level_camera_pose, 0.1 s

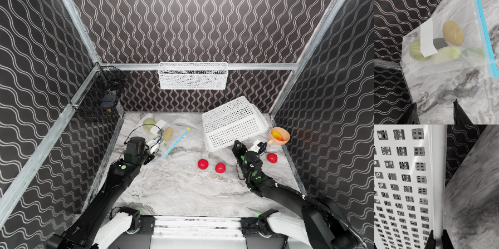R 255 696 449, -4 19 98, 47 87 -15, 8. L -208 666 413, 1 59 81, 62 63 -47, 40. Camera 884, -1 77 64, 100 1 0
R564674362496519598547587485008 L448666353501559581562563453040

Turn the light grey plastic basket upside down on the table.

R565677363494515599508599485000
